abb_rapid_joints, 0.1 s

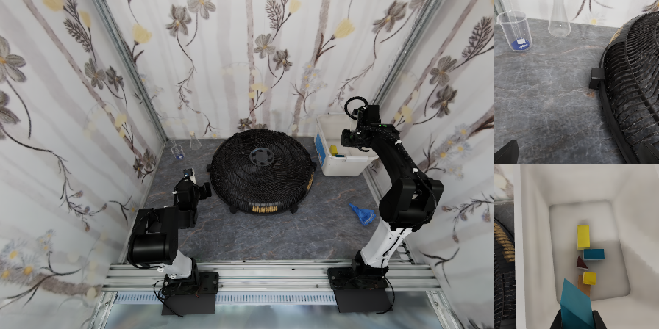R joints -5 106 102 -46 4 3, 496 -359 238, 62 -12 -77, -17 -99 2, 20. L joints 4 90 24 41 0 -5, 393 320 91, 91 2 -42, 6 -100 7, 94. Camera -127 88 870, 62 0 -78, -3 -100 -2
T_ROB_R: MoveAbsJ [-5.4,105.9,102.1,-46.2,3.8,2.7], vmax, fine, tool0;
T_ROB_R: g_MoveTo 19.7;
T_ROB_L: MoveAbsJ [3.6,89.7,23.8,41.3,0.2,-4.6], vmax, fine, tool0;
T_ROB_L: g_MoveTo 94.4;

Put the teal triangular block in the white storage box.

T_ROB_R: MoveAbsJ [-9.8,110.7,107.0,-42.3,0.7,-5.6], vmax, fine, tool0;
T_ROB_R: g_MoveTo 0.0;
